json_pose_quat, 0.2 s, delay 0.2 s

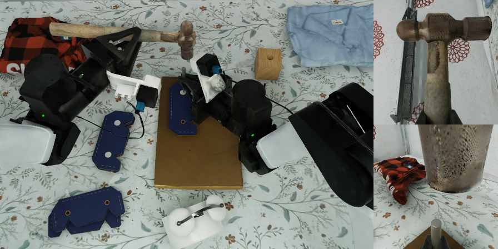R 446 -5 78, 71 69 -13, 69 -72 -1, 7. L 449 87 204, 76 -64 9, 12 1 -99, 23. Camera 3 -1 696, 48 -1 -88, 0 -100 1
{"right": {"position": [0.446, -0.005, 0.078], "rotation": [0.248, -0.698, -0.280, -0.610], "gripper": 0.007}, "left": {"position": [0.449, 0.087, 0.204], "rotation": [0.340, -0.259, 0.624, -0.654], "gripper": 0.023}}

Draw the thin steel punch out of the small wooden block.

{"right": {"position": [0.443, -0.006, 0.050], "rotation": [0.242, -0.730, -0.282, -0.574], "gripper": 0.000}, "left": {"position": [0.450, 0.088, 0.207], "rotation": [0.341, -0.258, 0.623, -0.655], "gripper": 0.000}}
